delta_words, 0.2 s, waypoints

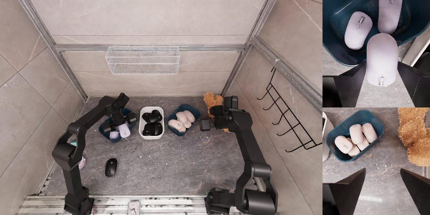R 281 608 393, -5 88 47, 99 0 11, 65. L -228 692 420, 2 100 4, 90 -3 43, 52. Camera 803, 0 76 65, 100 0 0

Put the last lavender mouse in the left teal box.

R right 1 tipaway 0 open 1 L left 31 up 8 away 40 tipaway 1 ccw 9 tipright 1 close 10
